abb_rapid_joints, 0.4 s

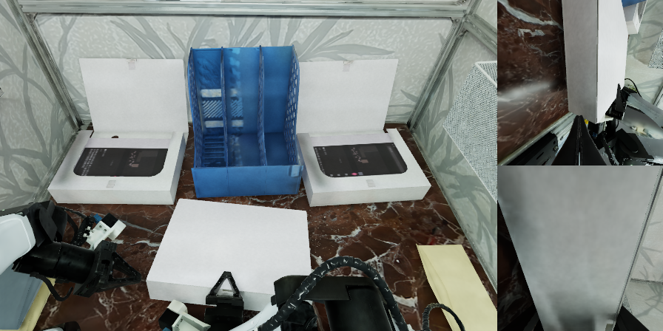R joints 94 127 75 -62 77 27, 140 36 76, 98 -3 -21, 20 -4 98, 62. L joints 18 69 34 -68 47 17, 149 217 103, 7 -76 -65, 7 -64 76, 0. Camera -117 -1 707, 68 -1 -73, 0 -100 1
T_ROB_R: MoveAbsJ [94.3,127.3,75.1,-61.8,77.1,27.0], vmax, fine, tool0;
T_ROB_R: g_MoveTo 62.4;
T_ROB_L: MoveAbsJ [18.1,68.9,34.2,-67.8,47.2,16.7], vmax, fine, tool0;
T_ROB_L: g_MoveTo 0.0;

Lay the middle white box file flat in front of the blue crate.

T_ROB_R: MoveAbsJ [94.3,127.7,75.0,-65.6,76.2,27.9], vmax, fine, tool0;
T_ROB_R: g_MoveTo 21.3;
